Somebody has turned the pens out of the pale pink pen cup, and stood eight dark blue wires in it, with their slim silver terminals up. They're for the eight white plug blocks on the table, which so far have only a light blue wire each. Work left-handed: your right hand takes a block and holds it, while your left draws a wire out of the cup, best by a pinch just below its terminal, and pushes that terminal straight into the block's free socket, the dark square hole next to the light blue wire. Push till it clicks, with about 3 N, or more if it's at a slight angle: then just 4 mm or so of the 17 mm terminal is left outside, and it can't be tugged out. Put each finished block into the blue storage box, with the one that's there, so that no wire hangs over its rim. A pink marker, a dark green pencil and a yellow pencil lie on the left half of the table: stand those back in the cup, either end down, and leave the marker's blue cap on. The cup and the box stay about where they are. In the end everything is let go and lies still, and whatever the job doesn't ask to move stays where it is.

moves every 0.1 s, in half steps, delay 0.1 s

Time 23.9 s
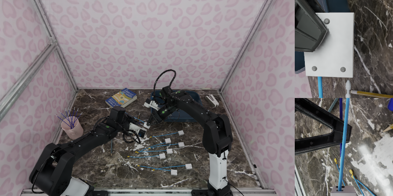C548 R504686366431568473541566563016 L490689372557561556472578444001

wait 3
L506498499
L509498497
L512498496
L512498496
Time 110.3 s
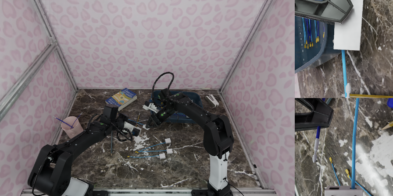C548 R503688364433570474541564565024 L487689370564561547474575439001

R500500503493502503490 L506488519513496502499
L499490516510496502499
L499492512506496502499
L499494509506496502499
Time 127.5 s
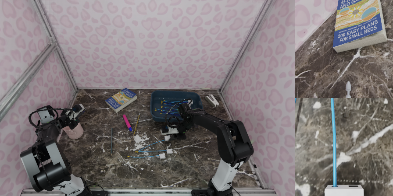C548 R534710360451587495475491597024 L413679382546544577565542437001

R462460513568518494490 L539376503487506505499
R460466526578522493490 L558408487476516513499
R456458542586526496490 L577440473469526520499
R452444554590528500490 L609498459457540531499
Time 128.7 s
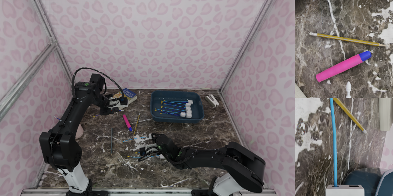C548 R509701357464547580478412542024 L464670375546587519499522402001

R469386534597530519490 L479494492500500507499
R484388526581528520490 L532520486489518516499
R495390521566524524490 L578548476479534527499
R506396516548520526490 L605572468473542532499
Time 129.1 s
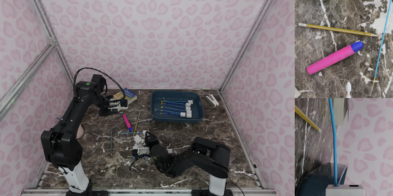C548 R502698360469515594475403508024 L464672374541590515495518402001

R509410511532516525490 L608590461468540532499
R513432506520512521490 L573578465476524524499
R509450504513510516490 L553560476486512517499
R508460503511508515490 L529532486493504510499
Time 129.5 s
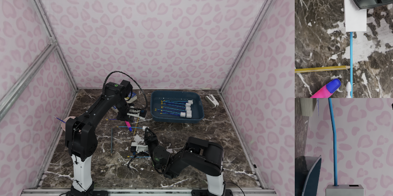C548 R502691361472502596480402496024 L483685368529596494472502404001

R508462503510508514490 L518518491497500505499
R506468502508506513490 L509516494
R504480501504504508490 L505514496
R503488500 L503514495495498504499
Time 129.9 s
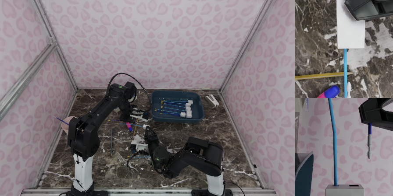C548 R503687362475496597485401492024 L485686368527596494471502404001

R502494501 L503514495495498504499
L505514493
L505514493
L502512494
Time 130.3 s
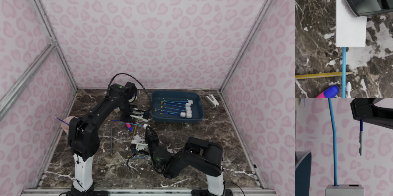C548 R503686362476496597486401492024 L485687368526596494472502404001

L501508496
L500504497
hold
hold
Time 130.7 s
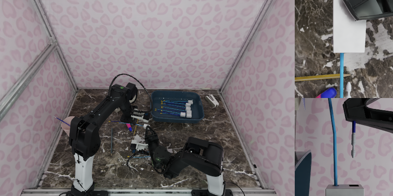C548 R503686362476496597486401492024 L486688367525596492472500404001

hold
hold
hold
hold
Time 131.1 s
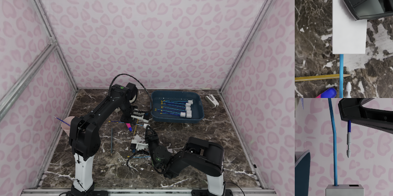C548 R503686361476495597486401492024 L486688367525596492472500404001

hold
hold
hold
hold
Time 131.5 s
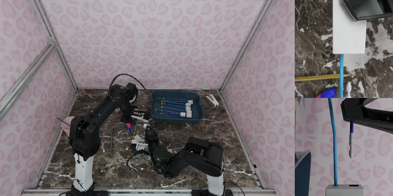C548 R503686361476496597486401492024 L486688367525596492472500404001

L507498500498500496499
L516494501497500493499
L523494499497500493499
L531492497500500493499
L530486499501500491499
L524484500503500492499
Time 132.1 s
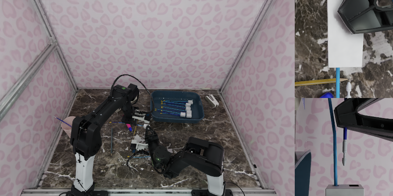C548 R503686362476496597486401492024 L487689366525596490472498404001

L517484507503498492499
L513484509503498492499
L513484509503498492499
L511486508503500492499
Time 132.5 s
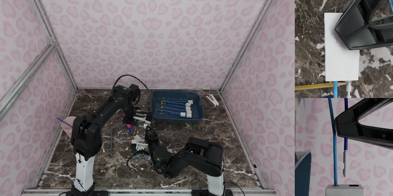C548 R503686362476496597486401492024 L489689366525596490472498404001

L511488508503500492499
L510490507502500494499
L507494505
L505496503
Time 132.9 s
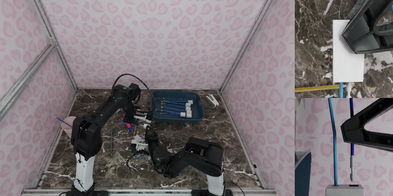C548 R503686362476496597486401492024 L490687366527596491472499404001

hold
hold
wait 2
L500500503500500503499
L502500501501500506499
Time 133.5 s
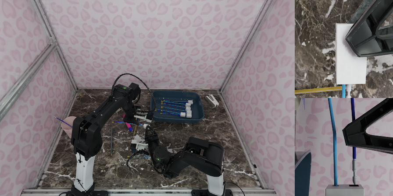C548 R503686362476496597486401492024 L490687367528596491472499404001

L504500501501500506499
L503502495501500506499
L505502493
L503500495
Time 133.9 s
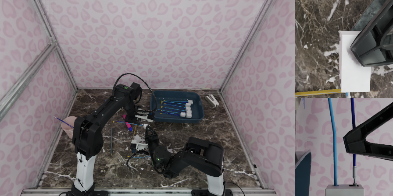C548 R503686362476496597486401492024 L492687367528596491472500404001

R492500497500496500490 L511498495500500503499
R485500494500494500490 L516496494501502498499
R471500489501486498490 L532492488500506493499
R455500484501478498490 L548488480499510484499
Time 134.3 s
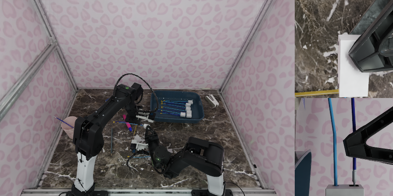C548 R503686362476496597486401493024 L492687366527596492472499404001

R455500484501480498490 L546488483499508484499
R461500485501482498490 L536490486499506487499
R481500492501492498490 L517496493499502494499
R502500501500500500490 L497502500500498503499
R504502501 L489504505501498506499
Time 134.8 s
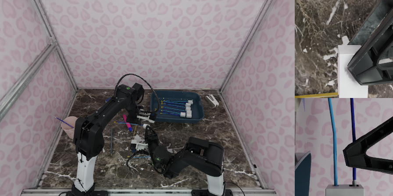C548 R503686362476496597486401492024 L494687366527596492472500404001

R504502501500502500490 L481506506501498506499
L480506508501498508499
L479506505501498508499
L482506505501500508499
L482506505501500508499
L482506505501498508499
L482506505501500508499
L482506505501500508499
L483506503500500507499
L486506502501498506499
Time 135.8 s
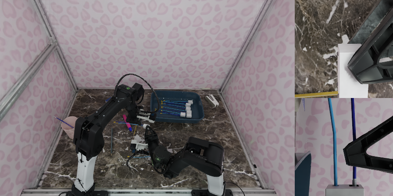C548 R503686362475496597486401492024 L493687366526596492472499404001

L488504504
L489506502
L489504502
L489504502
L491504503
L491504503500500503514
L492504501500500503507
L493504503
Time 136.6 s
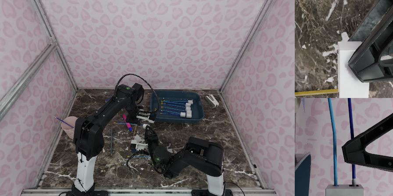C548 R503686362475496597486401492024 L491687367523597493473499404006

R498504499 L515496493499504494500
R496506499 L526492487497506491500
R496506499 L525492488497504491500
R496506499 L524492490497504491500
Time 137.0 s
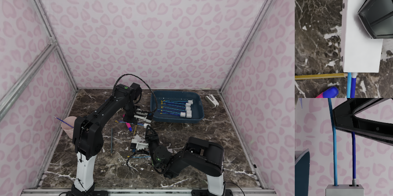C548 R503685362477495597487401492024 L488688368520598494475499403005

R496506499 L517482493499502492500
R496506499 L507472497499502494500
R516506516487498501490 L485456504501490498507
R534504531477496506490 L467446506504480501507
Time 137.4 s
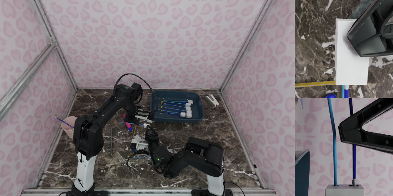C548 R503686362477496597487401493024 L490686367523597493473499404007

R575496564450494516490 L442456503507458505500
R604488589429492528490 L419460504511438508500
R617502598411486533490 L399462508518418513500
R608532593397478533490 L394464519525408513500
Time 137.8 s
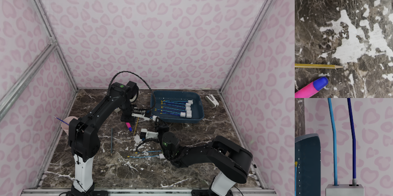C548 R519679375479511597497401511024 L483683365521598495489498401012

R592558581385470532490 L394474526527400514500
R587566568379466533490 L392484532529396515500
R586558558378464539490 L391484534530394516500
R585556549377466541490 L389482533530394516500
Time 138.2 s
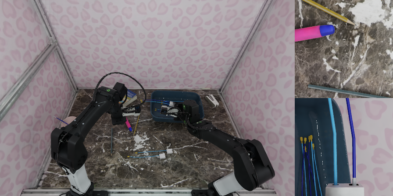C548 R543676398473547584513415551024 L468681365512599510532506406012

R576564534379468540490 L387478533532394517500
R570564519383470538490 L383478531532392517500
R546586493392476525490 L381478527535394517500
R528606473402482512490 L381478524535394517500
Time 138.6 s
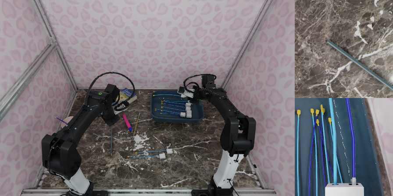C548 R564681419459574553521451585024 L453681367496598520571517431012

R502638445413488495490 L379476520540396516500
R487654438425492482490 L377474522547396516500
R489648439441496476490 L377474519556398514500
R489630456455498474490 L377470522563402515500
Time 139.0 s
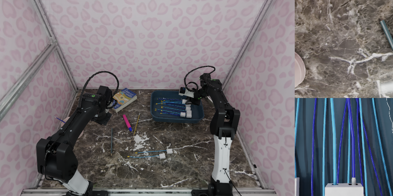C548 R567702420460589521518485597024 L437682367478595524592528473012

R493586471472498481490 L378468525567404515500
R499552480484500489490 L378466525569404516500
R501522484489500495490 L377464526572404516500
R498508486491500499490 L376462524573404517500
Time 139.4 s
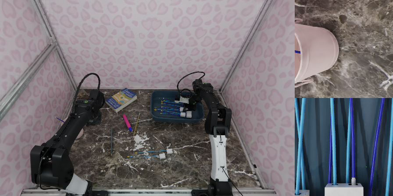C548 R566715417469594510516495599024 L421683367461587530592534520012

R496506485491500499490 L376460521572404519500
R494506484492500501490 L375458518574404520500
R493506485492498501514 L375466515574404520500
R493506485492498501509 L375482511570404519500
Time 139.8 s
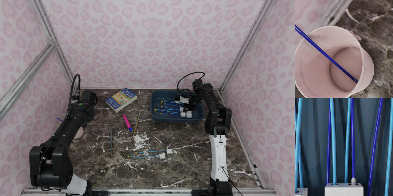C548 R567716417470595510516495599025 L405681369443576531571527565012

R494480484496498502506 L384500509562410519500
R493456485502498504500 L391506507557418520500
R490406476511498505500 L407508504548436519500
R487356469520496507500 L420508503539450517500
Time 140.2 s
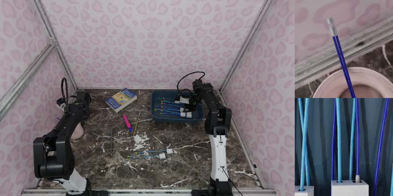C548 R567715416470595508516497599033 L390685371429568521539512591012

R476342437522490510522 L440500502530468516500
R463354413520486514522 L453492504521478515500
R446416367505478518513 L467486502517484514500
R434464349496472519500 L473482501512486514500
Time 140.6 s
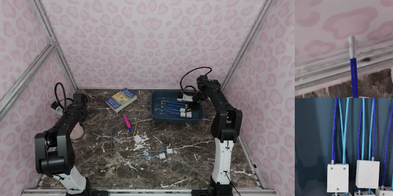C548 R565696405467594513514491599054 L384689371426565519527504596012

R429500336491468520500 L475482497510488514500
R429508336493468520500 L477484494508488513500
R430516342501472520500 L477484494508488513500
R431524347507474522500 L477484491506488512500
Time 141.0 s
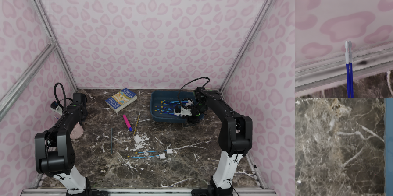C548 R556699376461592497501504600055 L384688372425564520527501596012

R436536361510478521500 L480486493505490511500
R440546373512482521500 L485488494503492509500
R451536412513486519500 L492494497501496506500
R458522444515492518500
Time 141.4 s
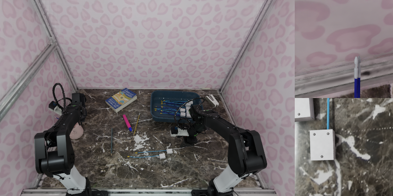C548 R548708348456589489489506599055 L381686371422560518522500597012

R471500489514498515500
R479492502511500512500
R485488507508500510500
R487488501506500509500
